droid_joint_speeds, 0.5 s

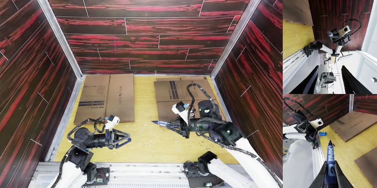R joints 25 42 49 -43 -42 -5, 150 -107 273, 25 86 -45, 84 -42 -34, 18. L joints -26 27 15 17 63 -90, 105 87 259, 1 -100 3, -7 3 100, 54. Camera -120 35 874, 61 -3 -79, -6 -100 -1

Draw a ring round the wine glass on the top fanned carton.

[0.38, 0.03, -0.26, 0.38, 0.00, 0.11, 1.00, 0.01, 0.01, 0.00, 0.01, 0.00, 0.01, 0.42]
